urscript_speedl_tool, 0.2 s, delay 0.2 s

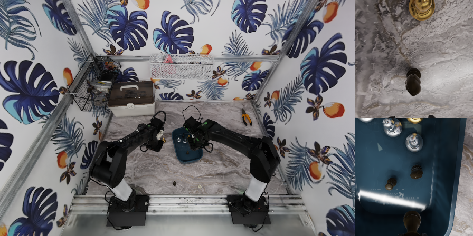R 107 768 402, -6 98 18, 97 1 24, 14. L -131 818 416, 3 99 14, 93 3 -36, 30. Camera 887, 0 78 62, 100 0 0

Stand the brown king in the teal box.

speedl(in_tool([-0.003, 0.000, 0.000, 0.00, 0.00, 0.00]), a=5) # right
rq_move(227) # right
speedl(in_tool([-0.001, 0.001, 0.007, -0.02, -0.01, -0.02]), a=5) # left
rq_move(174) # left
